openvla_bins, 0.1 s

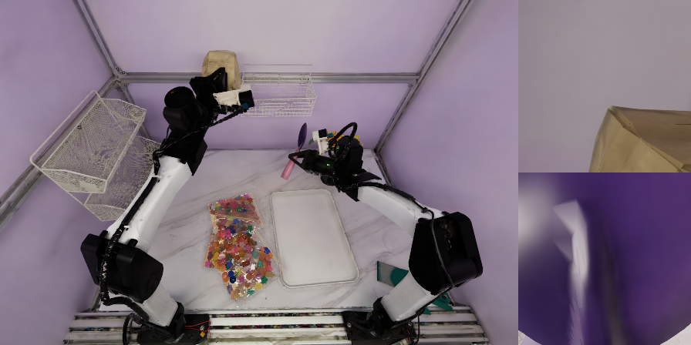R 119 -51 744, -82 -27 51, 47 20 86, 21. L -97 -257 564, 31 -88 36, 18 42 89, 9. Camera 795, 1 -64 -77

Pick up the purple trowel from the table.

129 128 128 128 128 128 0 139 127 129 134 123 133 0
